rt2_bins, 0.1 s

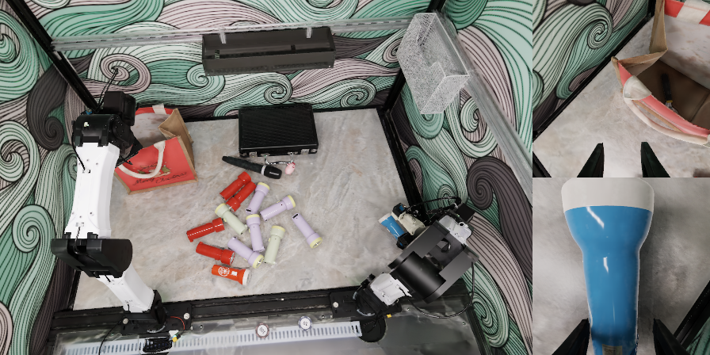R 174 -477 22, 25 9 -97, 46 -88 4, 55. L 381 359 302, 34 46 -82, 69 -71 -11, 31. Camera -111 -27 979, 50 -2 -87, -7 -100 -2

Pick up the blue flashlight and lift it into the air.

0 128 128 128 128 129 128 107 128 128 128 128 128 128 170
